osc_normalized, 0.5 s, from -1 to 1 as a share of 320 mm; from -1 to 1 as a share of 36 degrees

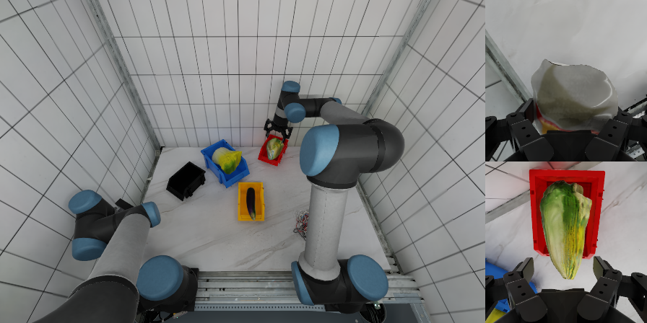R 655 -110 168, -4 13 -99, -41 -91 -10, 74. L 165 503 84, -1 -9 -100, -49 -87 9, 77. Camera -133 56 898, 65 0 -76, 0 -100 -1

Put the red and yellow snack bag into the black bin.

[0.000, 0.000, 0.000, 0.000, 0.000, 0.000, -0.73, 0.417, -0.122, 0.108, -0.167, -0.505, 0.008, -0.81]
